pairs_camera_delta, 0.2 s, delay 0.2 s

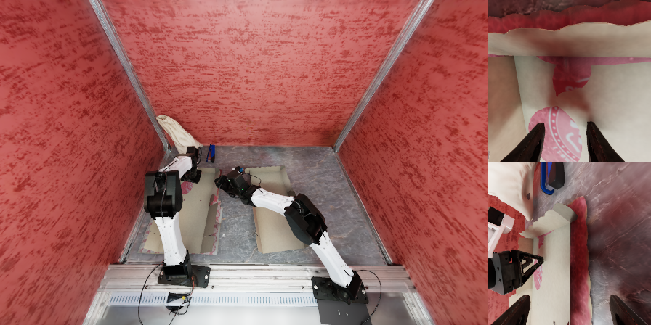R -120 117 868, -64 -7 76, 62 53 58, 75. L -304 102 915, -29 47 84, 95 21 21, 40. Camera 800, 1 -63 -77

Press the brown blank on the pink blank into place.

R: position x=-5 y=+0 z=+2 rotation rx=+0.9 ry=+0.1 rz=+0.4 grip=+1 | L: position x=-4 y=+22 z=+20 rotation rx=-1.8 ry=-0.6 rz=-0.1 grip=-1
